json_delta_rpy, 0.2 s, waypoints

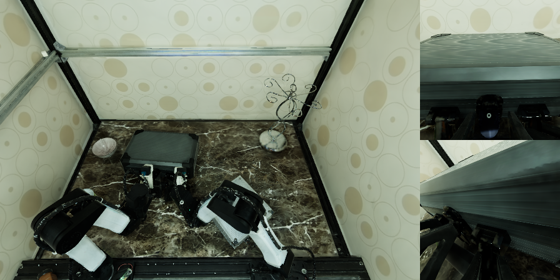R 340 110 50, 81 51 -30, 36 -83 -43, 17. L 347 169 86, 95 -13 -28, -13 -99 0, 40. Camera -120 -54 892, 64 -1 -77, -1 -100 1

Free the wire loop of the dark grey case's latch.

{"right": {"position": {"x": 1.9, "y": -0.9, "z": 3.7}, "rotation": {"roll": 0.5, "pitch": -1.0, "yaw": -1.4}, "grip": 0.00}, "left": {"position": {"x": -2.4, "y": -1.4, "z": -2.5}, "rotation": {"roll": -0.1, "pitch": 0.8, "yaw": -0.9}}}
